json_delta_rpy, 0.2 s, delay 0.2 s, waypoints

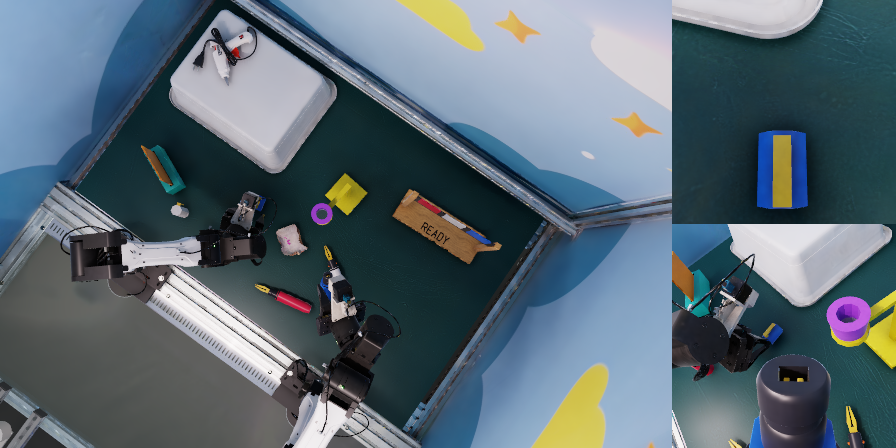R 257 -160 321, 39 76 -52, 77 -58 -27, 26. L 285 114 54, 62 13 -77, 22 -97 1, 56. Camera 313 -144 1471, 6 4 -100, 58 -81 0

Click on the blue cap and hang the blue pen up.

{"right": {"position": {"x": 8.4, "y": -4.0, "z": 5.2}, "rotation": {"roll": -0.4, "pitch": -4.3, "yaw": -0.7}, "grip": 0.00}, "left": {"position": {"x": -0.5, "y": 10.3, "z": -4.0}, "rotation": {"roll": 1.8, "pitch": -0.9, "yaw": 0.6}}}
